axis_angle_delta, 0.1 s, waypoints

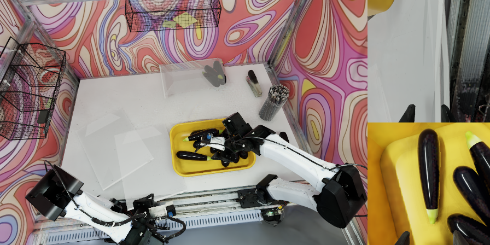R 176 -123 96, 13 51 -85, 96 -27 -2, 45. L 31 149 33, 66 -23 -72, -75 -9 -66, 24. Camera -114 14 865, 50 -3 -86, -10 -99 -3

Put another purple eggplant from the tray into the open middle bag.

right position: -0.1 0.1 0.9; rotation: 0.62 -0.79 0.04 2.2; gripper: 4.6
left position: -0.2 -0.4 0.1; rotation: -0.82 0.51 0.27 1.8; gripper: 2.5
